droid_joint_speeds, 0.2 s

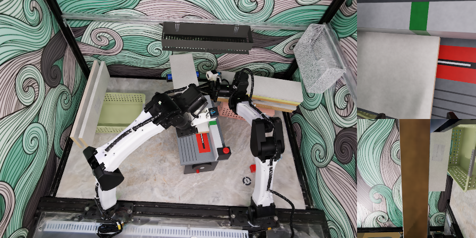R joints 10 130 95 34 -80 90, 490 -50 243, 0 100 0, -1 0 -100, 15. L joints -51 107 127 -83 -4 26, 267 -14 311, 34 -30 -89, -93 -27 -26, 50. Camera -122 28 1000, 51 0 -86, 4 -100 2

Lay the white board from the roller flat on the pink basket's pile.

[0.01, -0.03, 0.08, -0.12, 0.01, 0.01, 1.00, 0.00, 0.00, 0.00, 0.00, 0.00, 0.00, 0.47]
